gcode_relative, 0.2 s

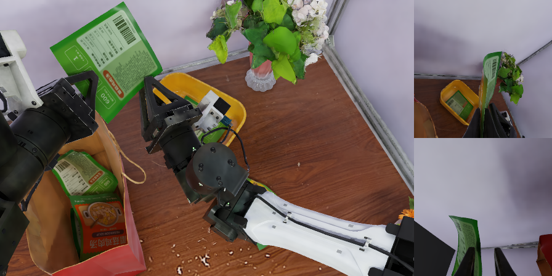R 482 -10 334, 96 20 21, 12 39 -91, 25. L 466 67 407, 79 -55 -28, -31 -75 58, 4. Camera 154 -3 774, 44 -14 -89, -31 -95 -1

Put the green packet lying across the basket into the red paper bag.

T1 G91 G1 X1.0 Y-0.4 Z1.4 A0.7 B-0.5 C0.0 S26.3
T2 G91 G1 X0.2 Y0.3 Z0.5 A0.0 B-0.2 C0.0 S0.0
